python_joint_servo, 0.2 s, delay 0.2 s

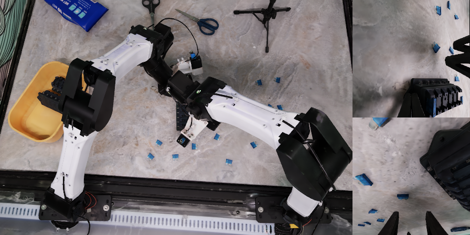R joints 48 108 74 -53 16 -93, 270 -75 44, 24 -15 -96, 63 78 4, 35. L joints -27 140 108 -67 45 49, 331 0 19, -41 -57 -71, -81 -12 57, 0. Camera -2 -5 845, 31 3 -95, 1 -100 -3
right.servo_j([0.833, 1.889, 1.293, -0.929, 0.283, -1.624])
right.gripper.move(0.035)
left.servo_j([-0.473, 2.444, 1.890, -1.175, 0.777, 0.847])
left.gripper.move(0.000)

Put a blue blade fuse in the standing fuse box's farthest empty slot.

right.servo_j([0.833, 1.906, 1.244, -0.909, 0.264, -1.624])
left.servo_j([-0.469, 2.469, 1.881, -1.158, 0.716, 0.850])
